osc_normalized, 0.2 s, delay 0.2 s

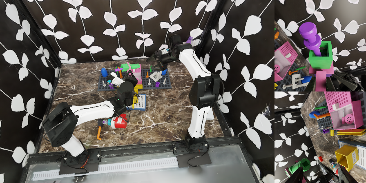R 446 -123 243, 23 79 -57, -32 -49 -81, 54. L 363 8 271, 99 -11 -5, 0 -41 91, 13. Camera -160 3 880, 55 -4 -84, -9 -100 -1

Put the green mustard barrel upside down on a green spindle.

[-0.014, 0.051, 0.069, 0.085, 0.149, -0.045, -0.21, 0.001, -0.001, -0.002, 0.012, 0.001, 0.000, 1.00]
